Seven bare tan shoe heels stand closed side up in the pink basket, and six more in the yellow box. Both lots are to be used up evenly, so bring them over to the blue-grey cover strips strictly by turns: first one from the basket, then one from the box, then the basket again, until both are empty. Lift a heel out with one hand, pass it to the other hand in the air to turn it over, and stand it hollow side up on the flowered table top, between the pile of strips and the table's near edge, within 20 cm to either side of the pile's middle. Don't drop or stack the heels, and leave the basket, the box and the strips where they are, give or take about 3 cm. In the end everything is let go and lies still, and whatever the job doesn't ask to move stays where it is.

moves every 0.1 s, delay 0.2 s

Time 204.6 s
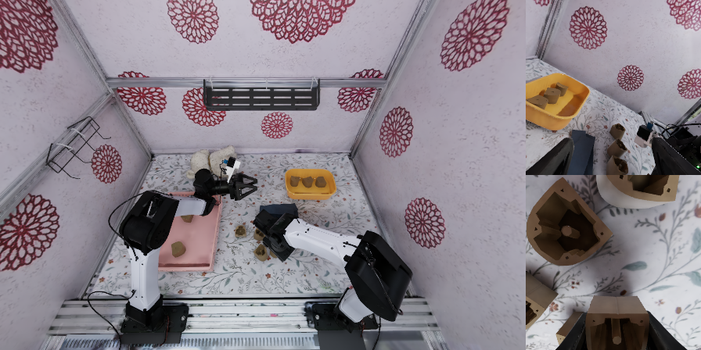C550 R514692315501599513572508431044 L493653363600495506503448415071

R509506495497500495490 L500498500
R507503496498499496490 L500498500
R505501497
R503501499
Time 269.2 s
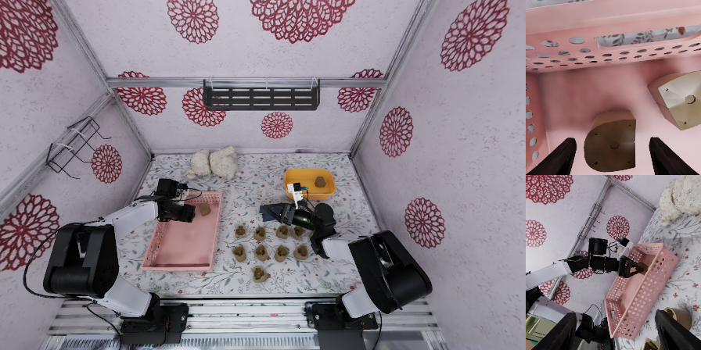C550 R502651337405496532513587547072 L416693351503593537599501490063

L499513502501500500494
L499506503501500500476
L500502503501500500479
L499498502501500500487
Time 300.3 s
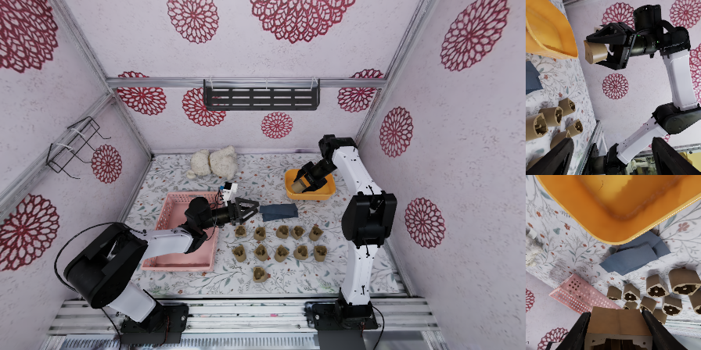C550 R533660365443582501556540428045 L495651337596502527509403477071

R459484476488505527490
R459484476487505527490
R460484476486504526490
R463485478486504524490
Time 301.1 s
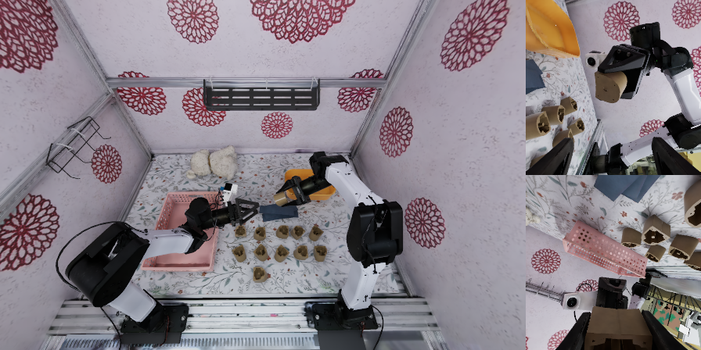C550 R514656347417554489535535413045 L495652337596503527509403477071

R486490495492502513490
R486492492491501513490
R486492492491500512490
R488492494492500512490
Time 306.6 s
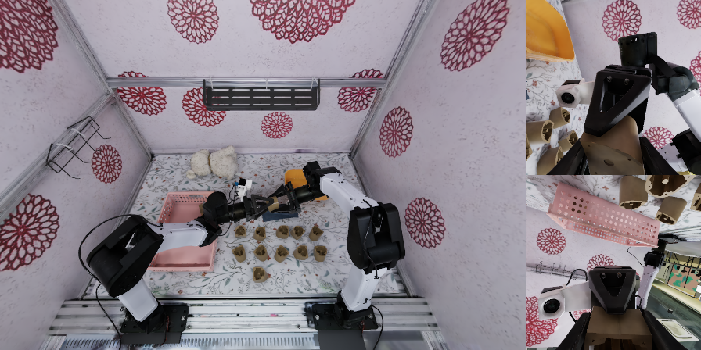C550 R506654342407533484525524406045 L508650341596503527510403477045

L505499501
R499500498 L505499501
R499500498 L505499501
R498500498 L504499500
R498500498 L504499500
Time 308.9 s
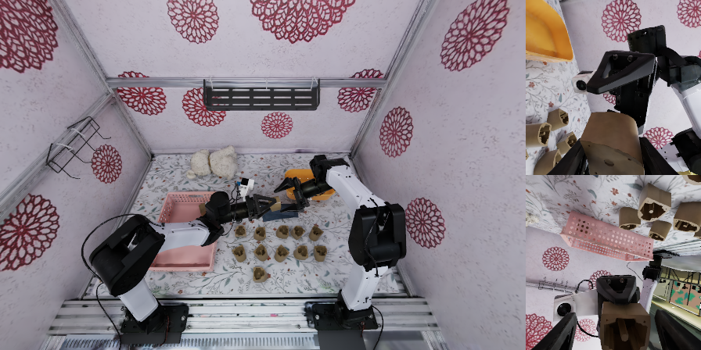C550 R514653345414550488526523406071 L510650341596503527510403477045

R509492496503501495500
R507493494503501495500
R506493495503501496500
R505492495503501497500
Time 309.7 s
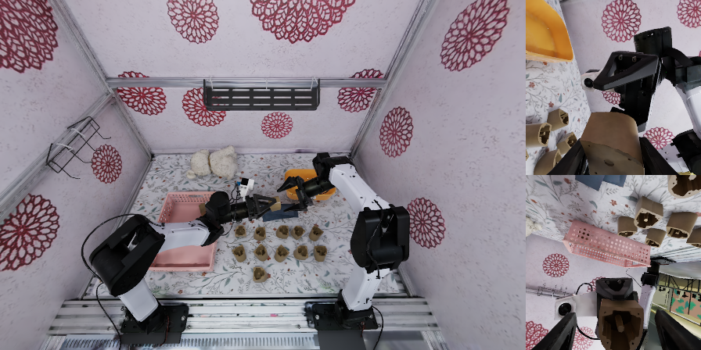C550 R516653345417555490527524407071 L510650341596503527510403477045

R503497497
R502502498
R501504499
R500503499
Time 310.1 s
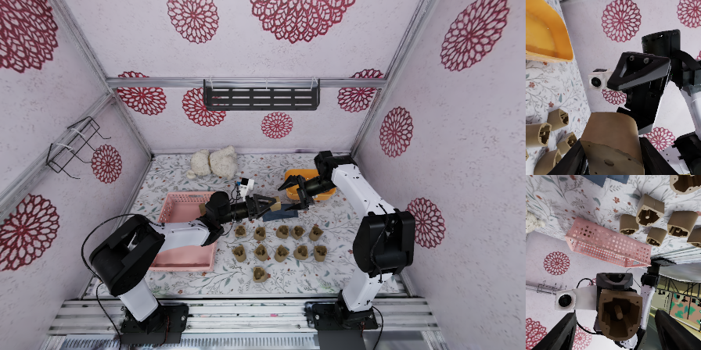C550 R517650345417555492527527407071 L510650341596503527510403477045

hold
hold
hold
hold
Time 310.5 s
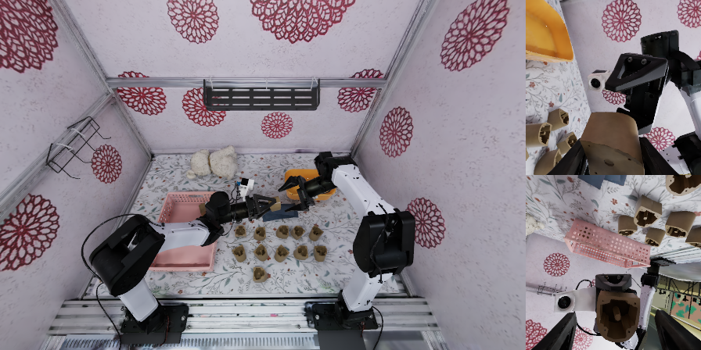C550 R517651344417556492526526407071 L509650341596503527510403477045

hold
R493504497496501499500
R488506495493502498500
R485507494492502497500
R486504496494502497500
R487501498498501498500
R489500499
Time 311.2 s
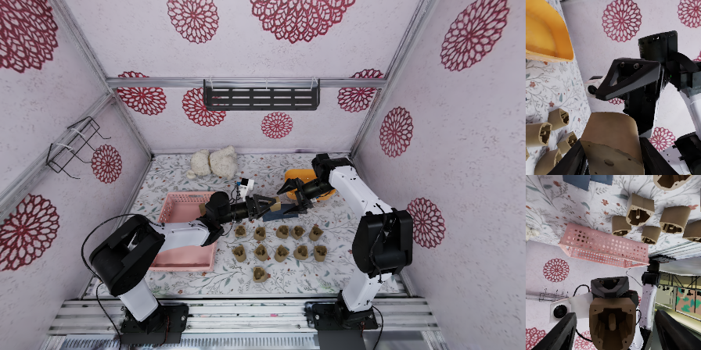C550 R515653342419557489525516404071 L509650341596503527510403477045

R488499499
R489497499502500500500
R491492502503501501500
R493489504503501501500
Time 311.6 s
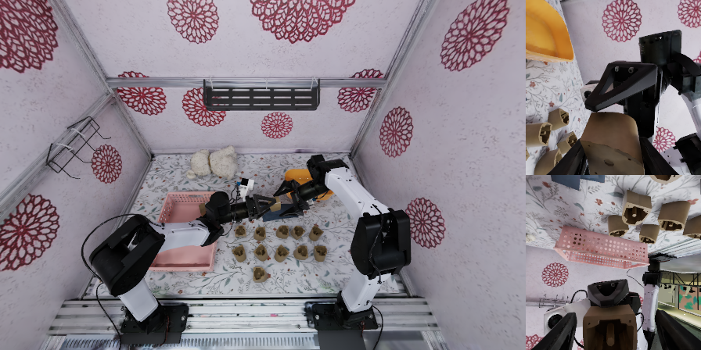C550 R512654341419558488524513404071 L509650341596503527510403477045

R495490503504501501460
R495491503504500501460
R495492502504499501477
R495492501504499501486
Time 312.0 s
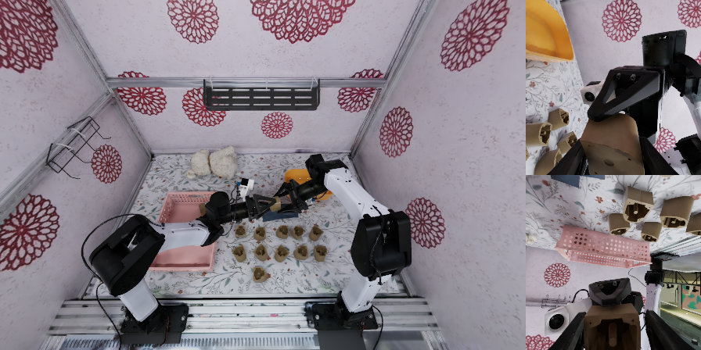C550 R512654342419558489522513403044 L510650340597503526510403477045

R495493501504499501486
R495493501504499501486
R495493501503499501490
R496494501503499501490 L500501502
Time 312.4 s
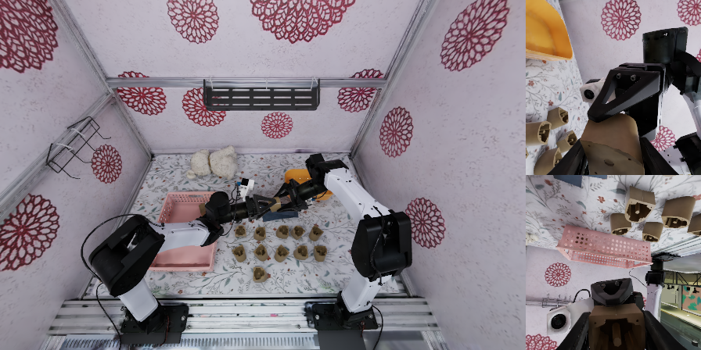C550 R511653342419558490522513403044 L510650340597503526509403476045

R496495501 L500502502
R496495501 L501502502
R497496501 L501502501
R497496501 L501503501
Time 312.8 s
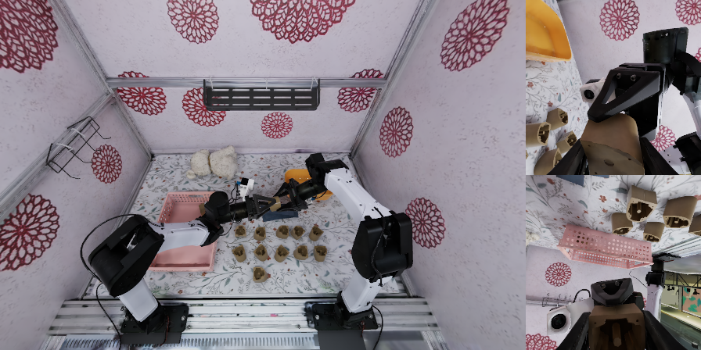C550 R511653342419558491522514403044 L509649340597502526509404475045

R497497500 L501503501
R497497500 L501503501
R498497500 L501504502
R498498500 L501504501
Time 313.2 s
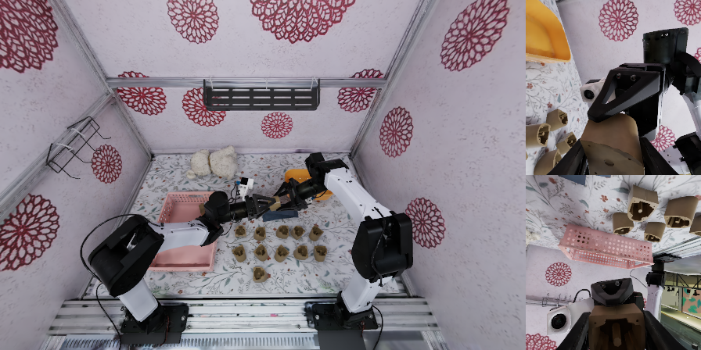C550 R511652342419558491522515404044 L509649340596502526509404475045

R498497500 L496503500498500500528
R498498500 L491502498499500500528
R508500501499500498490 L486502494499501500520
R523505505497502495490 L481499490501503499500
R533510495500500488490 L475497488501504499500
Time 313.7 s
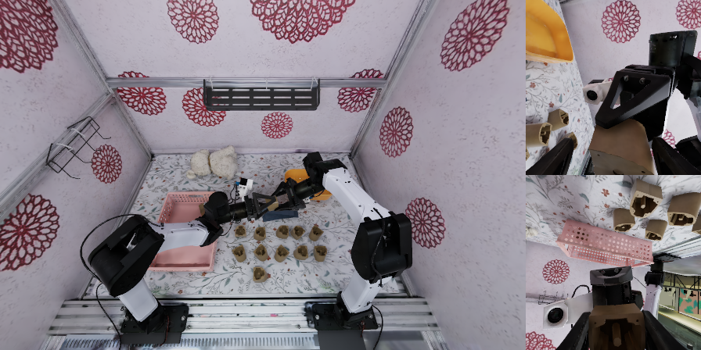C550 R509651341419558490524518405044 L508651341596504528510403478072

R541517484502497482490 L471503485500506501500
R539523471505494477490 L466512487500508506500
R535523462507491475490 L465513488502511509500
R533524460509491473490 L464505495509513512500
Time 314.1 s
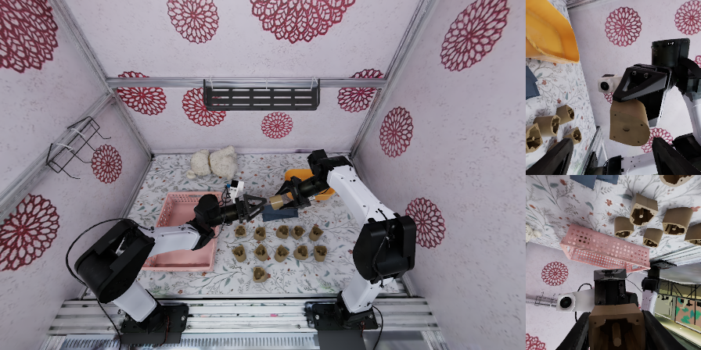C550 R516651339426567494530524408044 L496652340595506530512403480072

R533526464510491472490 L465499498515515513500
R531529464510491471490 L465500499519516515489
R532530466510492471490 L466500500521517516489
R532531467510493470490 L466508500520517518494
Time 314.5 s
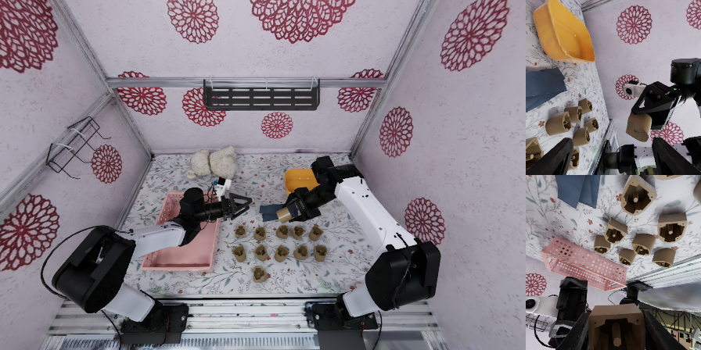C550 R522652328440580497543529415044 L485653343595515527523407473067

R532531470511493470490 L466515499519517519500
R528526483508496476490 L478514493513515513500
R528526484508497476490 L477514493513515513500
R528528483509497475490 L474515495513515514500
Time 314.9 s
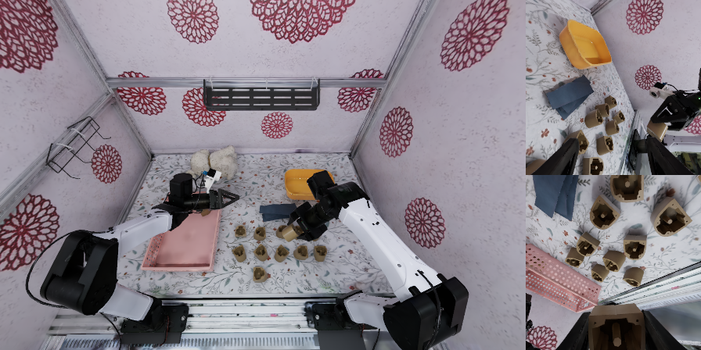C550 R526657316458591504558530424044 L472655348592529525538419455062

R528533475511495472490 L467514502516515516500
R529531475513496471490 L462516504516514517500
R530532480514497470490 L463520501515515517500
R529534484515499470490 L464522500515516518500
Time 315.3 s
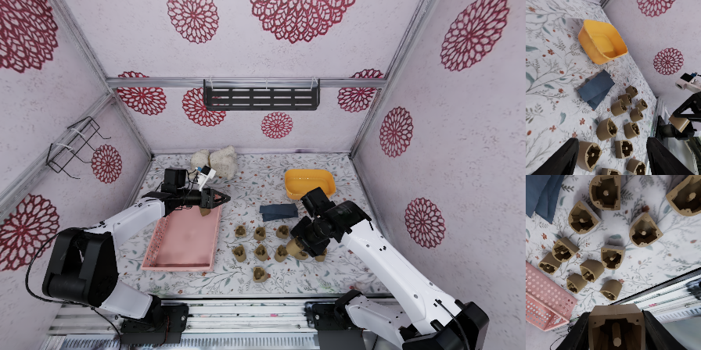C550 R529662306474596512571527435044 L462658352588542523547434442062

R526538488515500471490 L465521503516516517500
R523539491516500473490 L466519506517515516500
R521542497515501475490 L468519509518515515500
R519544501513502477490 L469519511519514515500
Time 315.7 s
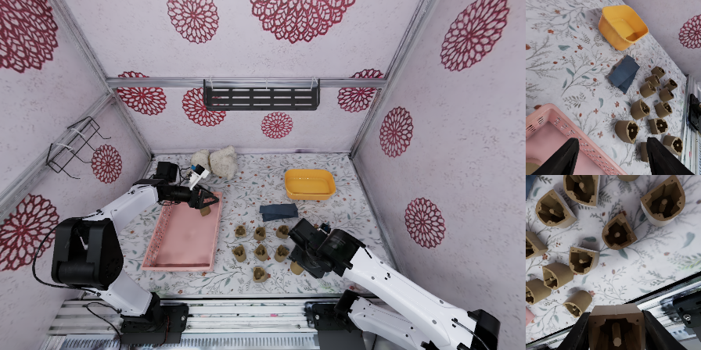C550 R532672296492597522583518448044 L449664355579557522553454429062

R518532507511505483490 L480513507514512511500
R517531509507506484490 L482517505514512510500
R517529510504506486490 L484520505513511509500
R518530508501505485490 L485520505512510508500
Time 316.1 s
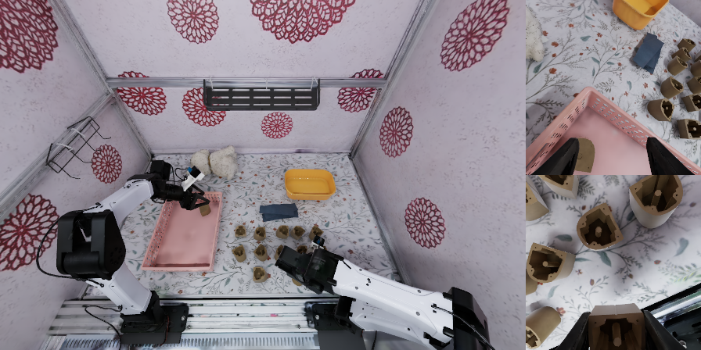C550 R533683294504596528587511452044 L440670358571566525552475418062

R518524507501504487490 L488522504511509507500
R517517507503503489490 L493522501509509506500
R518514506503503490490 L496523499507509505500
R520513505503503489490 L497521500506508503500
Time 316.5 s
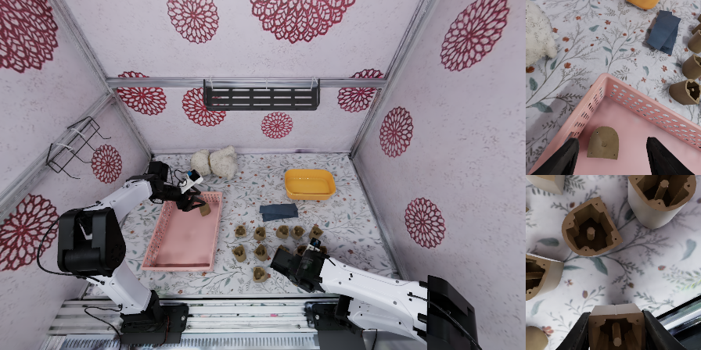C550 R532690294509596526587505451044 L435676361564571528548492413062

R520512505503503489490 L499517499505506502500
R520510505503503489490 L502515498504506500500
R521509505503503489490 L505513498502505499500
R521508504503503489490 L507512498501505497500
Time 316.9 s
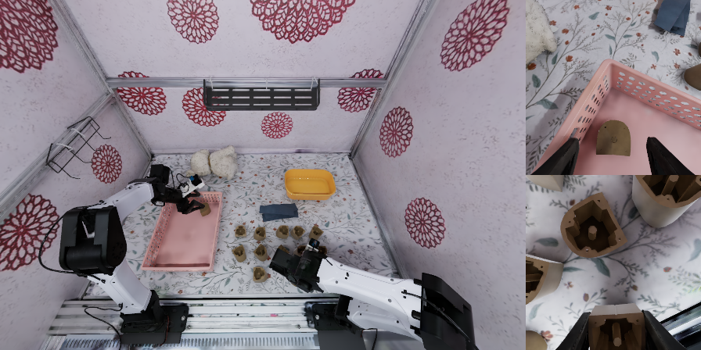C550 R532691294510596526587505450044 L433680361561574530546499411062

R522507504503503489490 L509513497500505497500
R522507504503503489490 L509512495500505496500
R522507504503503488490 L509509495499505496500
R519505504502503490490 L509506495499505496500
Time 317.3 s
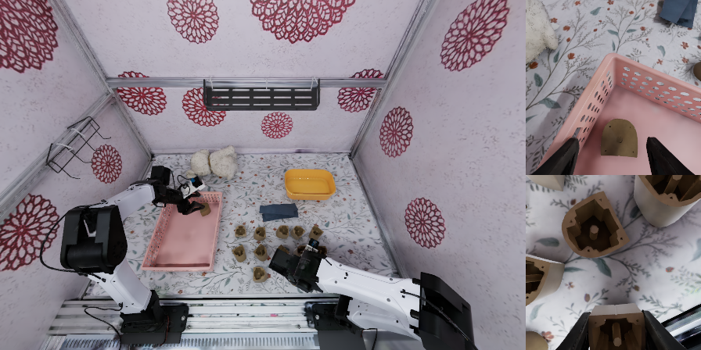C550 R532692295510596527587505450044 L433683362560574531545502411062

R513502504502502493490 L509505495499505496500
R509500502502501496490 L509504495499504496500
R507500501 L509504495498504496500
R505500500 L508503494498504496500
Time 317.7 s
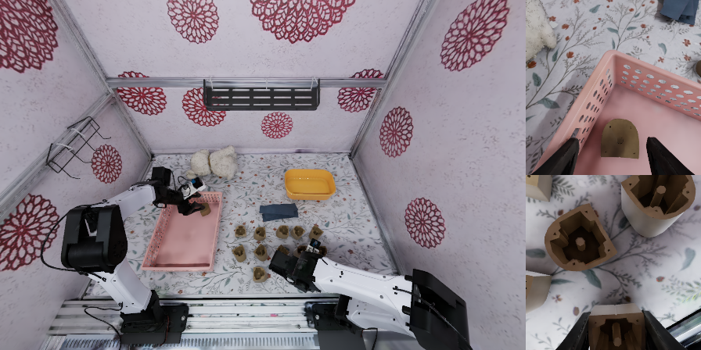C550 R535693296517594529586500449044 L433683362560574531544503410062

L507501495498503496500
L505499496499502496500
L503498497499501497500
L502499497
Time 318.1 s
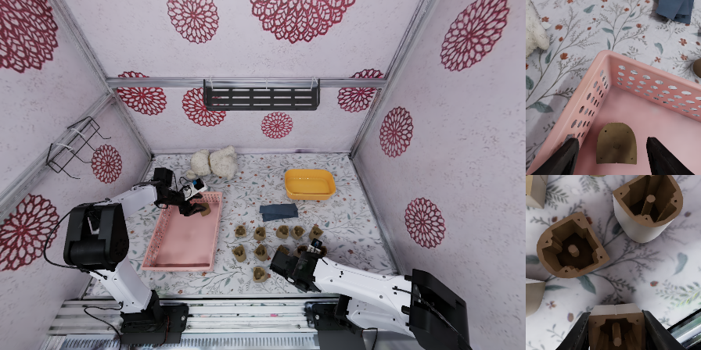C550 R537693296519594529586498449044 L435684362562573529542501409062

L500500498
hold
hold
hold
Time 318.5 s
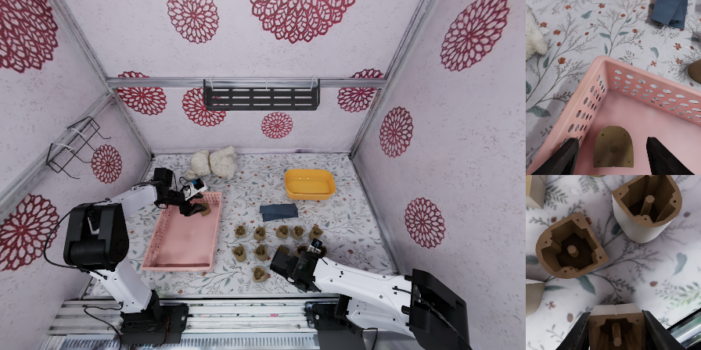C550 R537693296519594529586498449044 L435684361564572529541500409062

hold
hold
R500505498499500500507 L499510500
R501511498498500499500 L499519499
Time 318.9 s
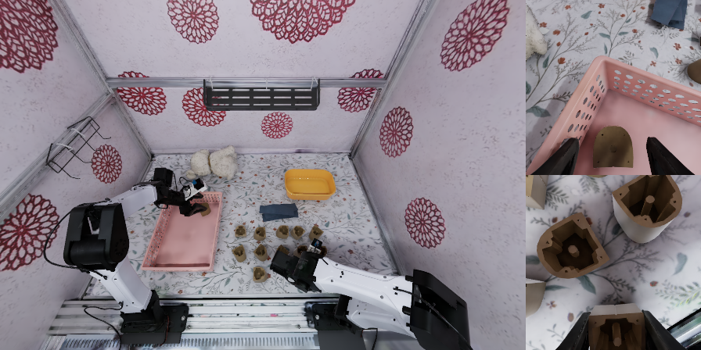C550 R537693296519594529586499449044 L435684361564572529541500409062

R501506499499501500516 L499523499
R498500502500501501515 L499521503
R497494503500501503509 L499517506504500501495
R498491502 L498521504503500501495
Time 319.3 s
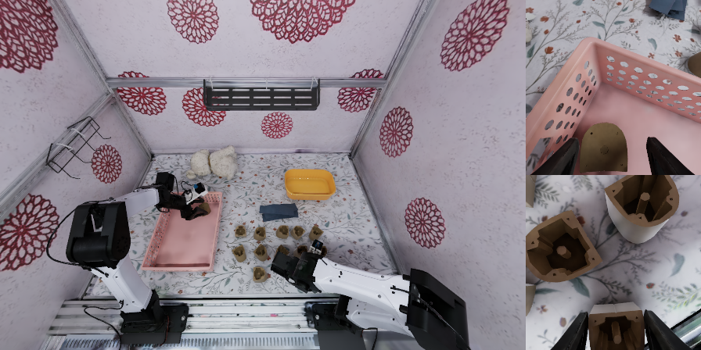C550 R538695295521594528585497448059 L435690359564572527541497409062

R499482501501500505500 L498519503502500501492
R499476499501499506500 L498515504502500501495
R497467503503499509500 L499507505502500501475
R497462505505498510500 L499503504502500501478
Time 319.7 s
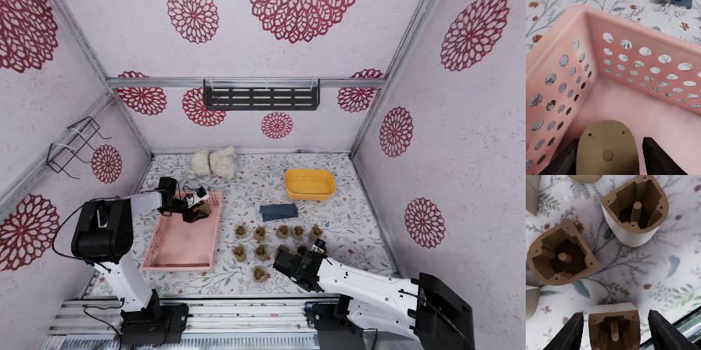C550 R539691296517594530584502446059 L436697358564572525540496409052

R490461512510495510513 L499498503502500501485
R484462517514491509513 L498496502502500501485
R485474515512492505507 L498495502502500501485
R482478518516490504500 L498481505505500501490
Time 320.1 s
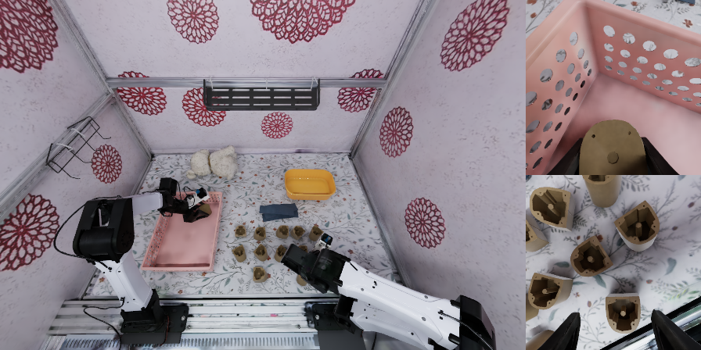C550 R537678299505592540584518449071 L436697359564572526540496409045

R476479522520489506500 L498466509508500501490
R478482520517490507500 L498466510509500501490
R475479523519490509500 L499456508510500500490
R472478524521489509500 L501452506510500500490
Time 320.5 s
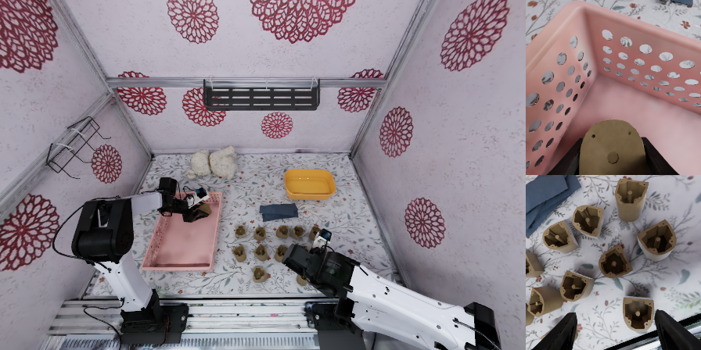C550 R534674302497586551587527459071 L436694358564572527540498408045

R468474528524487510500 L504452501500498498490
R466472529527486511500 L508453498491497496490
R464471529527485512500 L510454498483493494490
R461469528527483513500 L512455494477491492490
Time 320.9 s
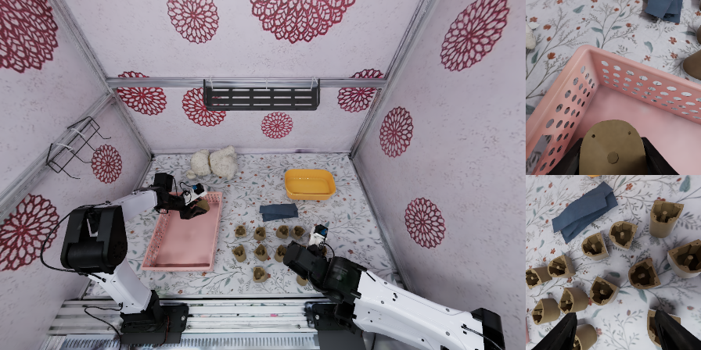C550 R528670308485576564588540474071 L436684358564571528541498409045

R459466529528483514500 L515457491474489491490
R458463529529482514500 L517460490472488491490
R456464528529482514500 L521466489471487491490
R454463527529480514500 L523469489471487491490
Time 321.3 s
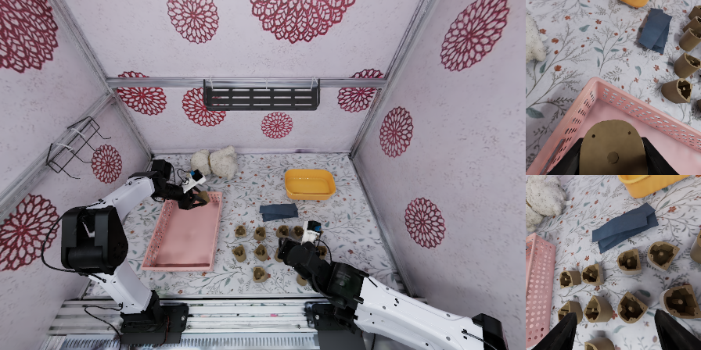C550 R521666314470559575587550496071 L439670359568571520547479414045

R454460526530480515500 L526471488472487491490
R455456525531480516500 L527471490473487491490
R456452523532480517500 L530473490473487491490
R458447522534480518500 L531475491474486491490
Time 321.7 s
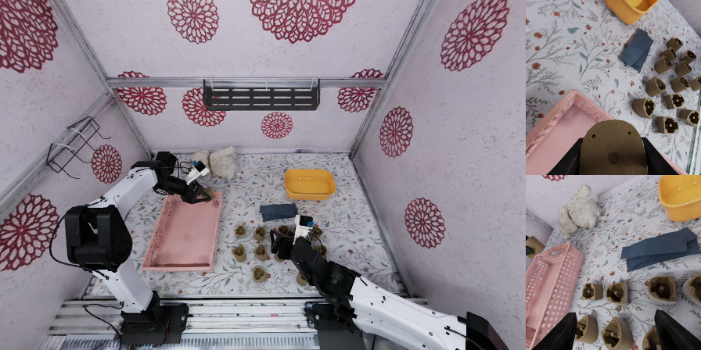C550 R513664322456541580582554519071 L447662356572568510553455428045

R459442523536480519500 L532474491474486490490
R459439523537481519500 L533470492475485490490
R464447516533483517500 L533474492475486490490
R470454509529485515500 L534480490475486490490
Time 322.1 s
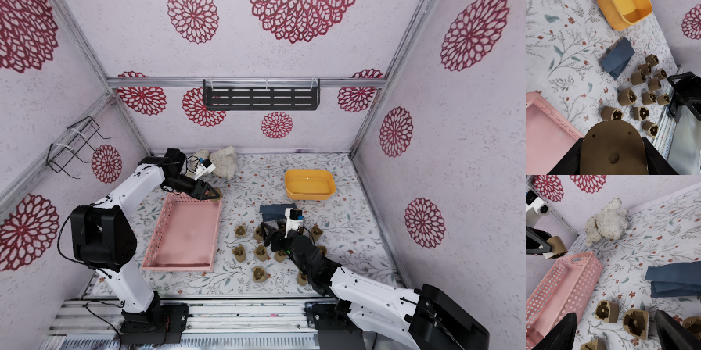C550 R504663331443521579575553539071 L457657353577563502555434449045

R478453501524488514500 L534482491475487490490
R485456498519491512500 L534482491475487490490
R489459496515493510500 L534480492476486490490
R492467496512495508500 L535480492477486490490
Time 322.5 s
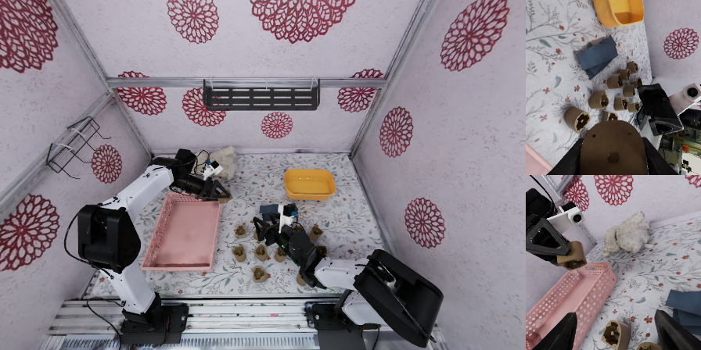C550 R498660334435506576567552553071 L468655349583556494553419477045

R493473497510495507500 L534480490477486490490
R493475497509496506500 L533478491480487490490
R494478498508497505500 L523478496486490492490
R495484499506498504500 L519479498490492493490
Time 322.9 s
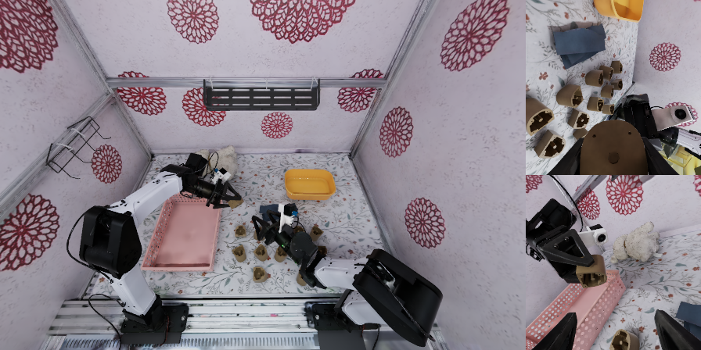C550 R497655333433500574564551558071 L478655344587548490548413506045

R497489499504498503500 L517481498492493494490
R498496499 L516483495493494494490
L515483495495495495490
L512482498498496495490
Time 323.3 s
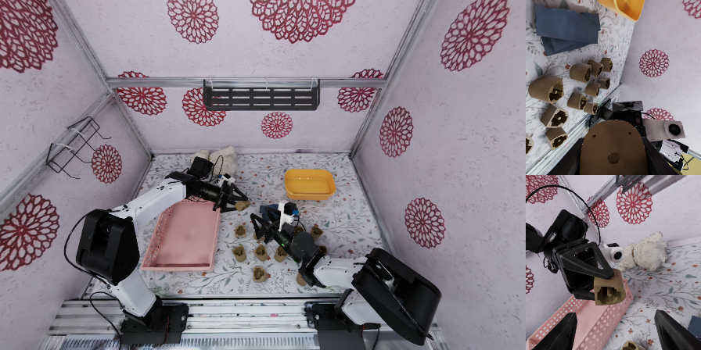C550 R496651333431493572560550562071 L484655342590543490544413522045

R500502501 L509483500498495496490
R501502501 L509485501497495496490
R501502501 L509487500496494497490
L510487500496494497490
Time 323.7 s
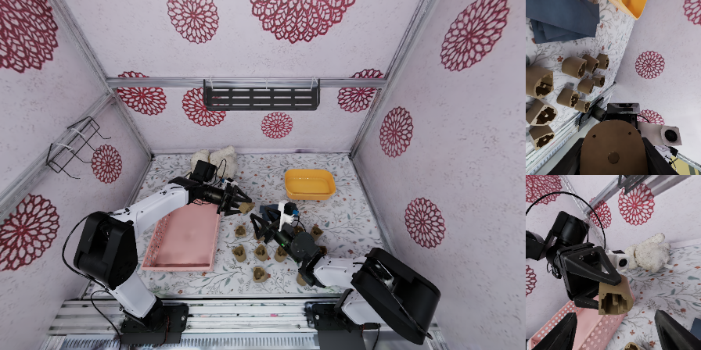C550 R496651333431493572560550562071 L486655340591540490541414531045

R501502501 L508486500497494497490
L506484503500495497490
L504484505503496497490
L503484505505498498490
